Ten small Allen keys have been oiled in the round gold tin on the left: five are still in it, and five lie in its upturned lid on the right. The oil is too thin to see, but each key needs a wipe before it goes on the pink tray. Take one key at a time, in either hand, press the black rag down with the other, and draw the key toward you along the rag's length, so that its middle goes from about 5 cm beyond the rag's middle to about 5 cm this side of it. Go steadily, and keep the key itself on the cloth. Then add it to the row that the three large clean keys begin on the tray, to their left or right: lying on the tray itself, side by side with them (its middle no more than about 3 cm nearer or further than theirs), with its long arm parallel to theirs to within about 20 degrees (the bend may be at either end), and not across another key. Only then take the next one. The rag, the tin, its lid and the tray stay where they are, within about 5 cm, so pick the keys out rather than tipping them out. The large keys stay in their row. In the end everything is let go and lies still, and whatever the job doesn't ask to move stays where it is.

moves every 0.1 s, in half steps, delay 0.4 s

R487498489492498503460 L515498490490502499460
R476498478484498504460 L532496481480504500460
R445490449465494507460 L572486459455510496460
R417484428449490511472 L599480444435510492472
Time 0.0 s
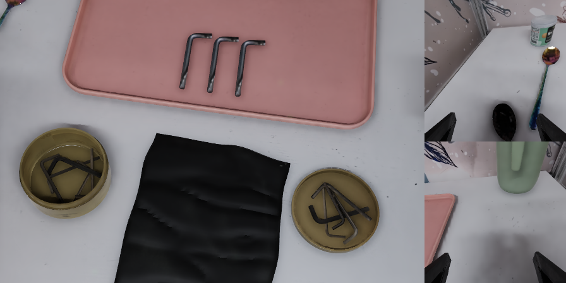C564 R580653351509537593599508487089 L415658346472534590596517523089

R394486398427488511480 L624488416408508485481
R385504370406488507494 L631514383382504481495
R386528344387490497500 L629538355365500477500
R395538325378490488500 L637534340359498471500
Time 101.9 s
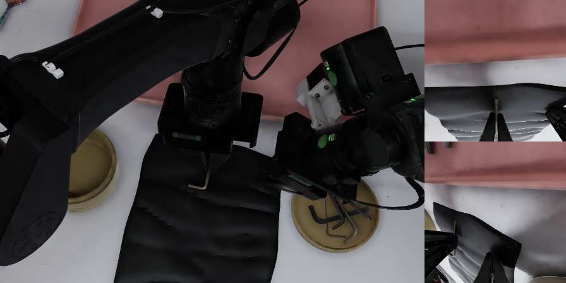C564 R515674327440579514578561487000 L502674323504597477599493488002

R505510491 L486514419493500509499
R505510491 L486514417491498509499
R507510491 L484512417491498509499
R507510493 L482512415489498507499
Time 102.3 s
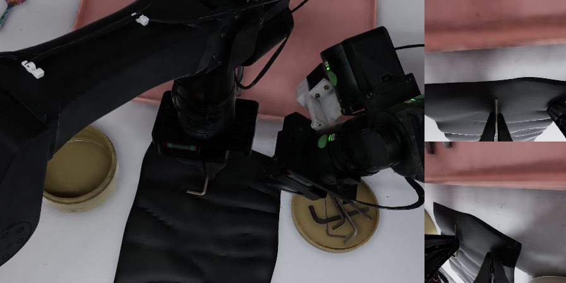C564 R515674327440579514578561487000 L502674321508598481599490487002

R507510493 L480512414489498507499
R507510491 L480512414489498509499
R505510491 L479512412487498509499
R505510491 L480512414487498509499
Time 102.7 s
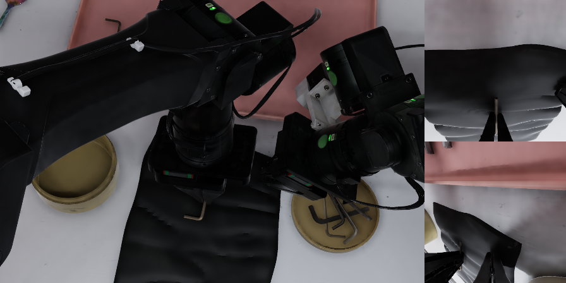C564 R515674327440579514578561487000 L501674313508598483599490487002

R507510491 L478512414487498509499
R507510493 L478508422487498507499
R507510491 L479506432487498507499
R505510491 L481478446487498507499
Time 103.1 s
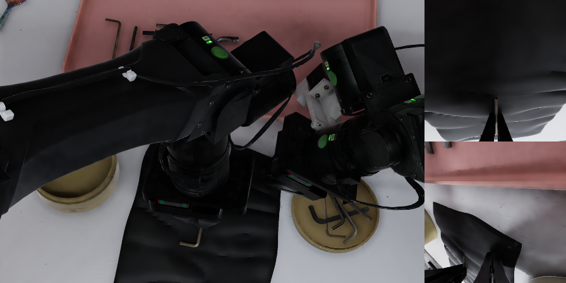C564 R515674327440579514578561487000 L500674306508598483599490487002

R505510491 L482450456489498507499
R507510491 L470430477491496507499
R507510493 L462416504498496504499
R507510491 L451428559510496497499
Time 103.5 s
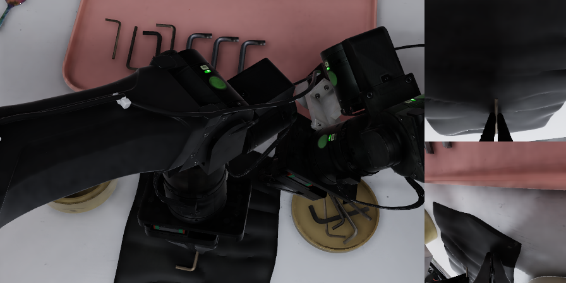C564 R515674327440579514578561487000 L499674300507598483599490486002

R505510491 L440446602518496494499
R505510491 L426468646525496494499
R507510491 L424480666532500495499
R507510493 L427490680534502497499
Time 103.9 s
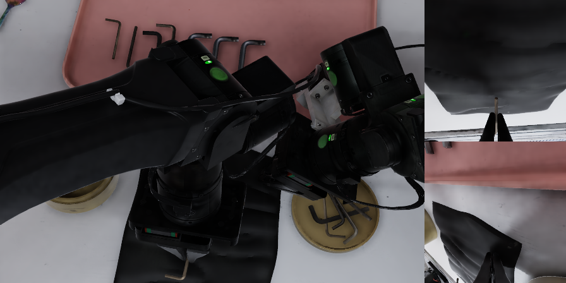C564 R515674327440579514578561487000 L496668297504597478599493487002

R507510491 L430502688534504499499
R505510491 L432506685534506501499
R505510491 L433502681536506501499
R507510491 L445498658532506501499
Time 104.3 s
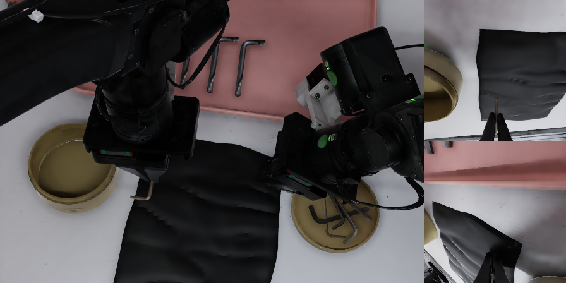C564 R515674327440579514578561487000 L486662319510599488599489493002

R507510491 L455496637530506499499
R507510491 L469500591520506502499
R507510491 L477502556514506503499
R507510491 L485510532508504503499
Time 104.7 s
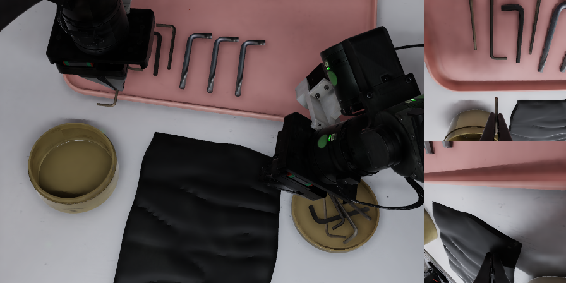C564 R515674327440579514578561487000 L475664348511599502599489494002

R507510491 L488514521508502501499
R505510491 L486516521508500501499
R505510491 L486518521508500501499
R507510491 L490514519506500501499
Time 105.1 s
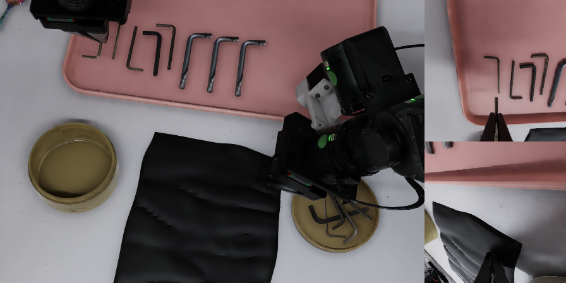C564 R515674327440579514578561487000 L470664362512599511599489492002

R507510491 L494510517506500501499
R507510491 L495510515506500501499
R507510491 L495508515506500501499
R507510491 L495506515506500501499
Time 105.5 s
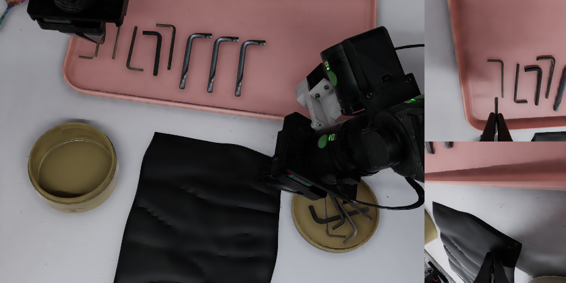C564 R515674327440579514578561487000 L468666363512599511599489491002

R507510491 L495506515506500501499
R505510491 L495506513
R505510491 L495506509
R507510491 L496504504
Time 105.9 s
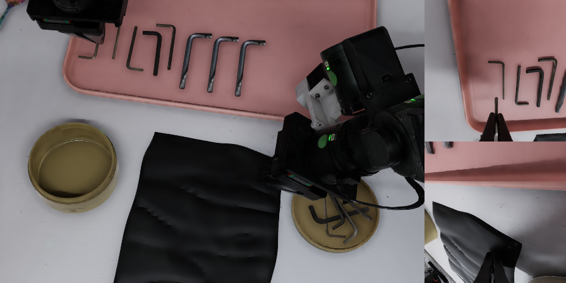C564 R515674327440579514578561487000 L468667364512599511599489490002

R507510491 L498502500
R507510491
R505510491
R507510491
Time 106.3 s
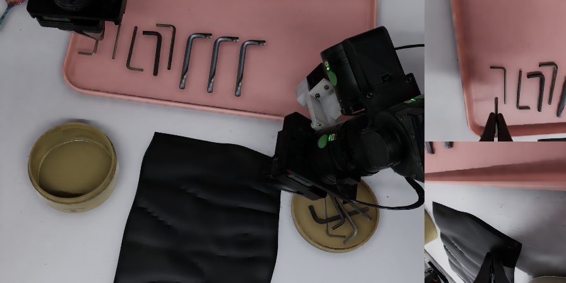C564 R515674327440579514578561487000 L468667365512598513599489490002

R507510491
R507510491
R505510491 L500504500
R505510491 L498512502
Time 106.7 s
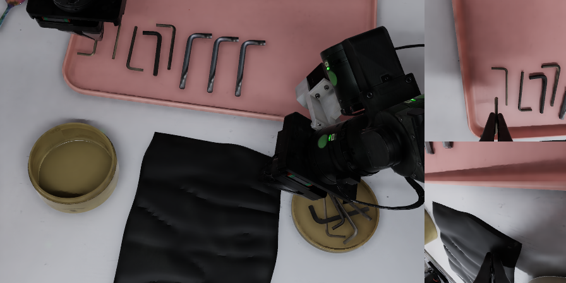C564 R515674327440579514578561487000 L468668365511598513599490490002

R507510491 L496524504
R507510491 L497534506
R507510491 L497534506
R505510491 L499530506
R507492491 L501518508
R507474491 L503506508
R507438491 L501502506
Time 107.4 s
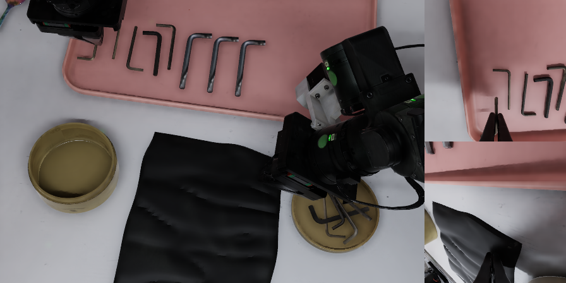C564 R515674327440579514578561487000 L467671365511599513599490490002

R507402491 L500502504
R513392485499490492500 L500502502500500500514
R509386485506480495500 L500502502500500500508
R529414471512458483514 L500496502500500500505
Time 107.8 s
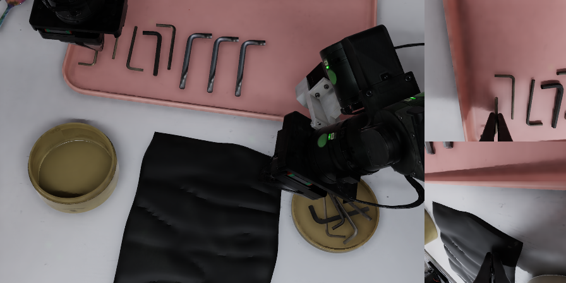C564 R515674327442580514579560487000 L467674366511599513599490490002

R552448453515442466513 L500490502
R575470441522428454510 L500472502
R583476440531420449500 L500456502
R575476449536424456500 L507444489500500496500
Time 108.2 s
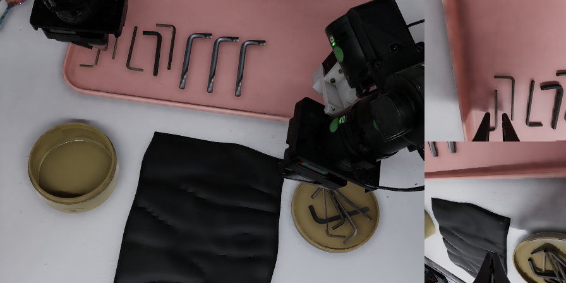C564 R521665325453588511587548487001 L467674366511598513599490490010

R566480451535430463500 L511440473497502492500
R536480472528448479500 L535448426490504479500
R511478491522464494500 L560444390487508465500
R488476503515478507500 L591444359483510451491
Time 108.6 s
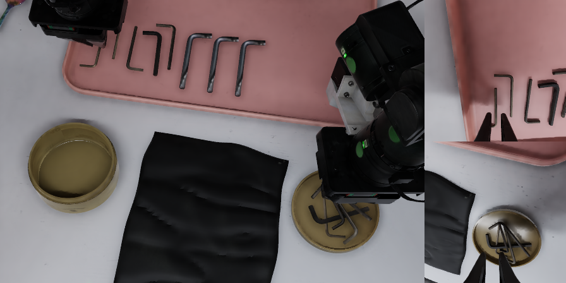C564 R534665317477597508596521517012 L467672366511598513599490490009

R477476508509486513500 L620446354486510439491
R469474507508490517500 L628456367488508437500
R467474507508492519500 L619464382488504439500
R465474507508492521500 L590464431493500452500
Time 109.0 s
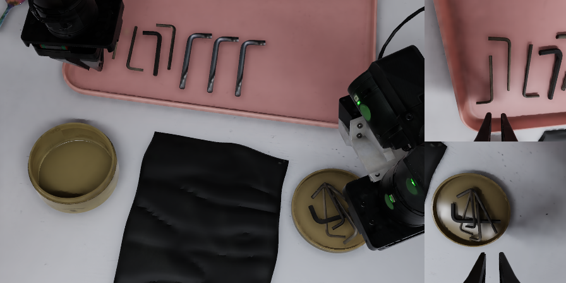C564 R544666310494599513592500540012 L468671354517599503598484490005

R464474505506492522500 L565460466499498464500
R466476505506494520500 L546456494503498474500
R470482503504494518500 L530458499504498482500
R476490502501496512500 L524460496505500485500
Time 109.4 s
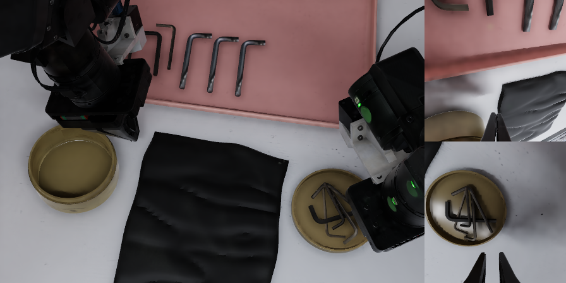C564 R545666311496599514591498542012 L482669330538592491591461489000

R484492504501498508500 L520462496505500487500
R490494505 L518462494503500490500
R496496504 L518462494503500490500
R498496504 L516468494503500492500
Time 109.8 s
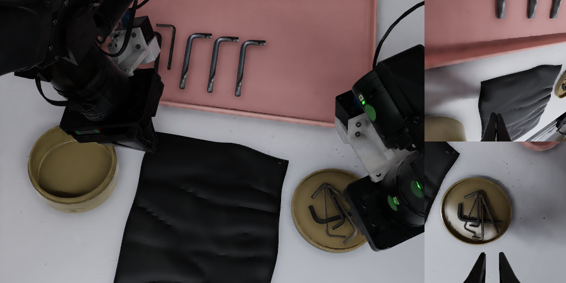C564 R542663311490598516590502544012 L487669328547588490587453490000

L512480495
L506494495
L500504498
L498506498
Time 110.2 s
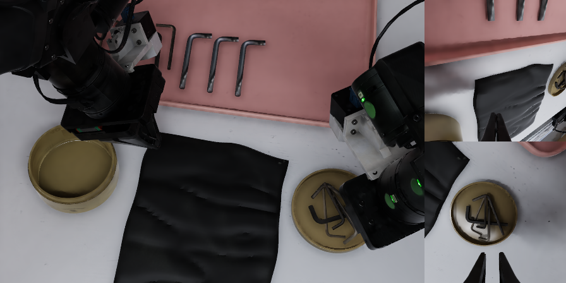C564 R540663311487598516589504545012 L488666328549586492586450489000

L498506500
L498506500
L498504500
L498504500
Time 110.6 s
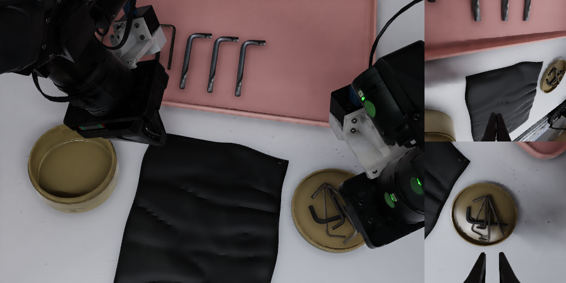C564 R540662311487598517589504545012 L489663328551585492585448489000

L498504500
L498504500
L498504500
L498504500
R498504502 L498510500
R496506502496500500500 L498518500
R493514507494500503500 L498532500
R489524507492500503500 L500544500
R490538505492500503500 L500552502
R490544505 L502556504
R492542505 L503548508
R498542498 L505538510
R501536492 L505526510
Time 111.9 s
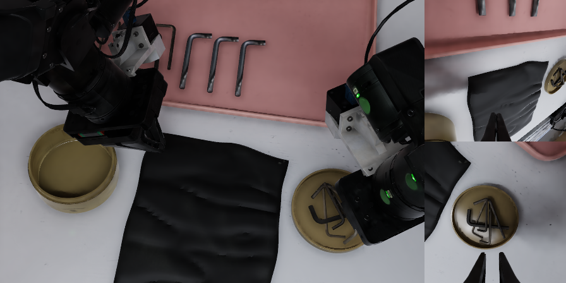C564 R539664312487598515589505545012 L489667327551586492585448489000

R503528492 L503520508
R503522490 L503516506
R503522490494502499500 L500516504
R505522487494502499500 L500516504
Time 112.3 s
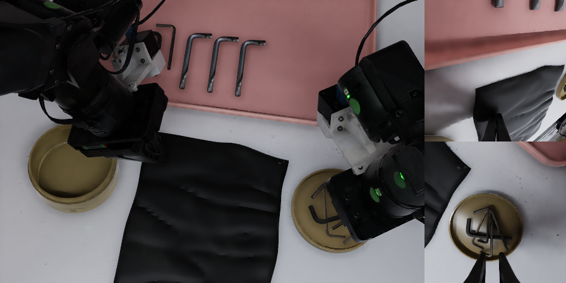C564 R538667314486598516589506545012 L489673326551586491585448489000

R505522487494502499500 L500516502
R505518487494500499500 L500514502
R503512492 L500514502
R500504498 L500512502
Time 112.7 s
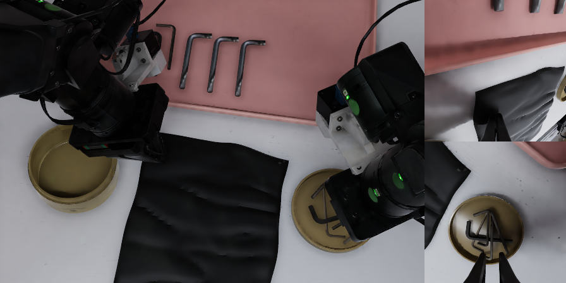C564 R538668314485598516589506545012 L489673327551585492585448489000

L500512502
L500510502
L500510502
L500510502
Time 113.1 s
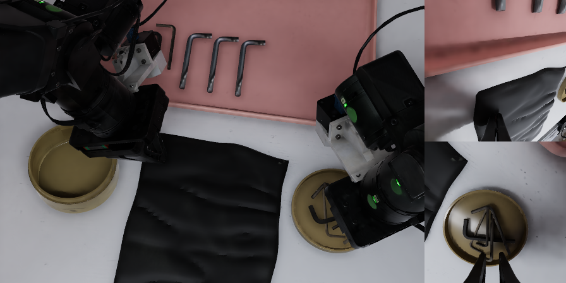C564 R538670313486598514589506545012 L489674327551585492585448489000

L500510502
L500510502
L500510502
L500508502
L500508502
L500508502
R502500500 L500510502
L500510502
R500504498 L500510502
R500508498 L500510502
R500514498 L500508502
R502520500 L500510502
R500518500 L500508502
R500512502 L500510502
R498506502 L500510502
R500504502 L500510502
L500508502
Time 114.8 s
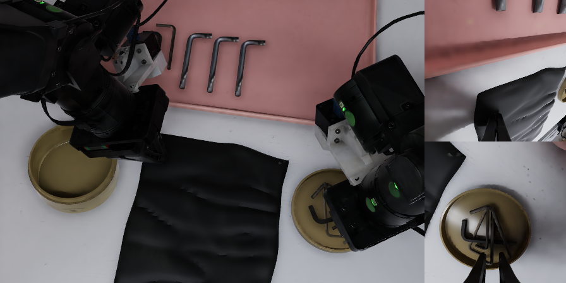C564 R538672312486598513589507545012 L489674327551585492585448489000

L500510502
L500508502
L500510502
L500510502
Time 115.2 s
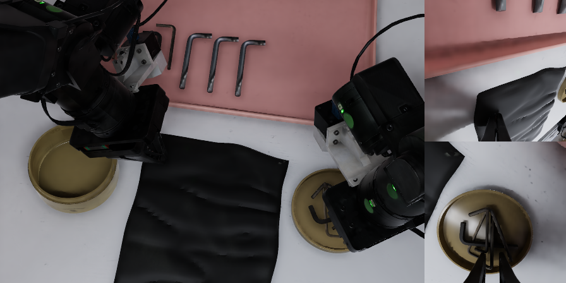C564 R538673313486598513589507545012 L489674327551585492585448489000

L500508502
L500510502
L500510502
L500510502
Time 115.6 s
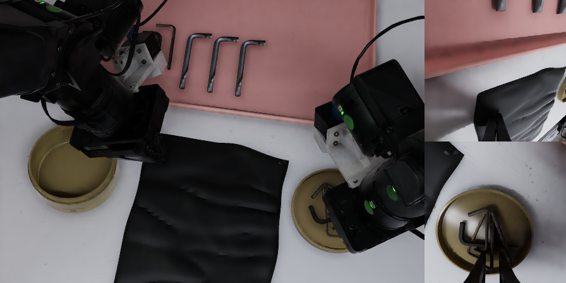C564 R538673312486598513589507545012 L489674327551585492585448489000

L500510502
L500508502
R500500500500500500488 L500508502
R500500500500500500488 L500510502
L500510502
L500508502
L500510502
L500508502
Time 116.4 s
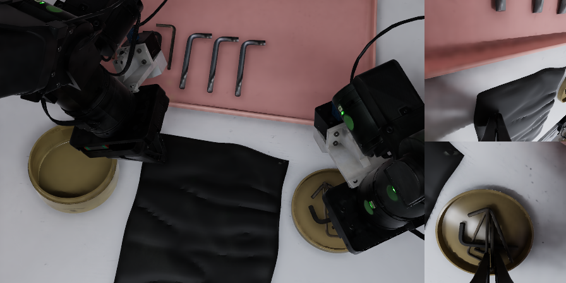C564 R538673313486598513589507545003 L489674327552585492585448489000

R502498496 L498510502
R501498494 L500510502
R505492489 L500510502
R507488487 L500508502
R507474485 L498508502
R505460489 L498510502
R503446494 L500508502
R500434498 L500510502
